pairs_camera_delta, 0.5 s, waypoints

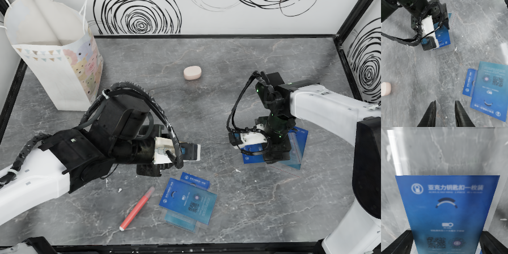R 217 58 757, 3 51 86, -7 -86 51, 79. L -27 56 596, 68 11 73, -4 99 -11, 24. Camera 721, 1 -47 -88

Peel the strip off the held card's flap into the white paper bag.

R: position x=-81 y=-58 z=-51 rotation rx=+7.8 ry=+7.7 rz=+44.3 grip=-14 | L: position x=+0 y=+0 z=+0 rotation rx=-0.1 ry=+0.1 rz=+0.0 grip=+1
